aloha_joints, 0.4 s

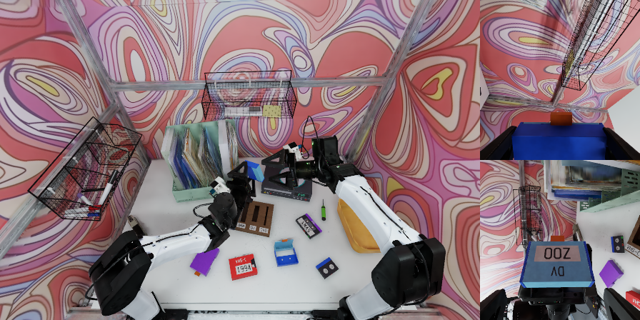R joints 13 92 85 -29 -60 54, 364 -73 327, 20 94 -27, 2 -28 -96, 90. L joints -48 94 54 48 -27 -101, 382 0 303, 94 -33 13, -3 28 96, 79. Camera -89 3 843, 70 3 -71, 1 -100 -3
[-0.832, 1.637, 0.934, 0.844, -0.479, -1.754, 0.88, 0.223, 1.604, 1.481, -0.506, -1.053, 0.934, 1.00]

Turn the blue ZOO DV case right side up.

[-0.832, 1.637, 0.934, 0.844, -0.479, -1.754, 0.43, 0.237, 1.633, 1.511, -0.518, -1.049, 0.922, 1.00]
